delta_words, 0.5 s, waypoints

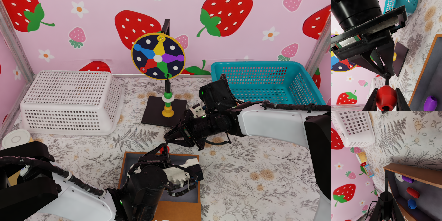R 11 593 457, -80 59 14, 53 79 -31, 14. L -6 584 403, 25 19 95, 21 95 -24, 26. Camera 714, 0 73 69, 100 0 0

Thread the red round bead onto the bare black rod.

R up 2 away 2 tipaway 0 close 14 L up 1 near 1 tipaway 0 open 23
